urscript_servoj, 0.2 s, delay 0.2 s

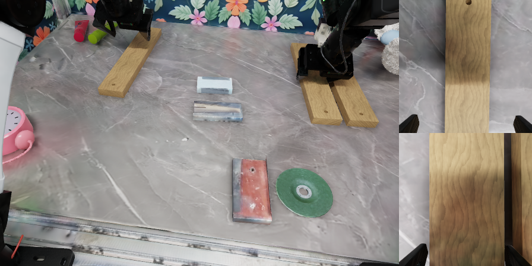R joints 8 119 81 -25 5 11, 482 -251 23, 44 -2 -90, -6 -100 -1, 72. L joints -8 136 123 -51 1 0, 563 227 78, 41 -6 -91, -14 -99 0, 92. Camera -104 28 419, 69 1 -73, 4 -100 2
servoj([0.1414, 2.0789, 1.4115, -0.4387, 0.0872, 0.1923]) # right
rq_move(57) # right
servoj([-0.1324, 2.3791, 2.1513, -0.8945, 0.0181, 0.0020]) # left
rq_move(1) # left

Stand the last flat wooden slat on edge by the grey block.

servoj([0.1433, 2.0171, 1.4355, -0.6127, 0.0863, 0.1941]) # right
rq_move(58) # right
servoj([-0.1332, 2.3800, 2.0240, -0.7208, 0.0161, 0.0011]) # left
rq_move(0) # left
